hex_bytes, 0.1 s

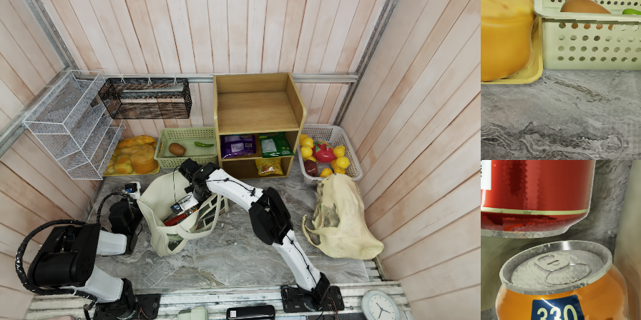R -168 807 448, -28 96 8, -59 -24 77, 77. L -375 793 483, 5 28 96, 100 -8 -3, 93. Camera 879, 0 77 64, 100 0 0

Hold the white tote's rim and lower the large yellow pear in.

85B80879681E8297F82CE800800800800800800000
